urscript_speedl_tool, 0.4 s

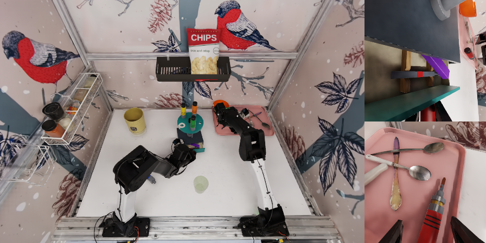R 362 831 673, 73 63 26, 35 -2 -94, 60. L 62 858 489, 54 56 63, 66 -74 10, 16. Camera 885, 0 76 65, 100 0 0

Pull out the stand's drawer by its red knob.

speedl(in_tool([0.000, 0.000, 0.000, 0.00, 0.00, 0.00]), a=5) # right
rq_move(71) # right
speedl(in_tool([-0.049, 0.000, -0.034, 0.00, 0.00, 0.00]), a=5) # left
rq_move(215) # left
